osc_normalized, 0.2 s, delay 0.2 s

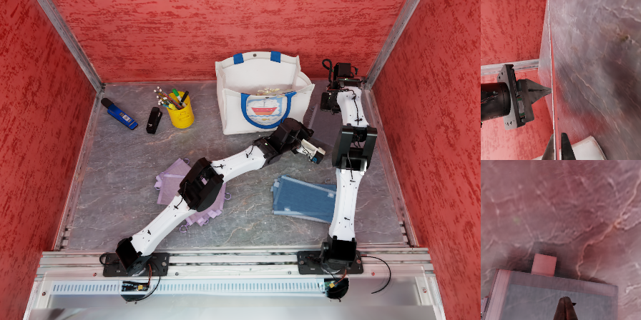R 580 -387 36, 35 -8 -93, -20 -98 1, 0. L 443 -284 78, 55 -74 -39, -23 32 -92, 4. Camera -142 -30 982, 47 0 -88, -1 -100 -1

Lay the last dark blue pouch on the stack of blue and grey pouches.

[0.018, 0.000, 0.025, 0.001, -0.024, 0.004, 1.00, 0.005, -0.004, 0.041, -0.009, -0.012, 0.000, 1.00]
